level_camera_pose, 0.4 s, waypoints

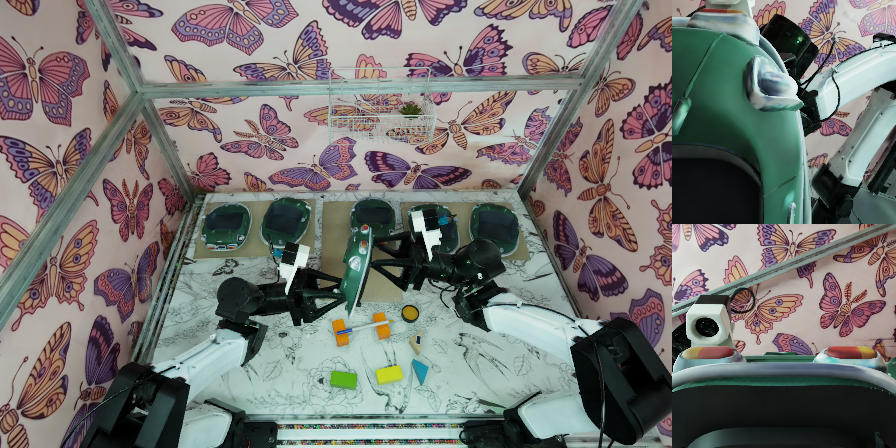R 74 573 394, -97 -16 16, 9 35 93, 77. L -5 596 324, 99 -15 3, -3 -39 -92, 43. Camera 883, -1 77 63, 100 2 0
R518643348403484516509535593077 L499649331599485503497461408043

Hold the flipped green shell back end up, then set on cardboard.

R518643348403484516510535593036 L504650331599485504498462407044
